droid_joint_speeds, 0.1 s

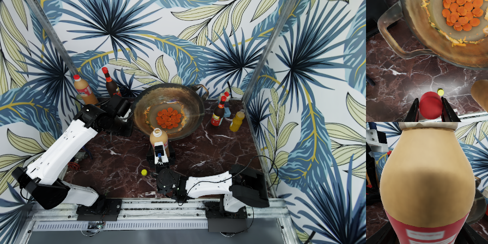R joints 81 85 42 52 71 -10, 206 16 278, 98 19 3, 19 -98 3, 66. L joints -31 81 93 -79 -9 -23, 274 173 272, 40 -6 -91, -10 -99 3, 28. Camera -128 -67 902, 59 -2 -81, 2 -100 4

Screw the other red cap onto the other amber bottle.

[0.00, 0.35, -0.16, 0.49, -0.01, -0.14, 0.72, -0.43, 0.06, 0.15, -0.10, -0.16, -0.47, 1.00]
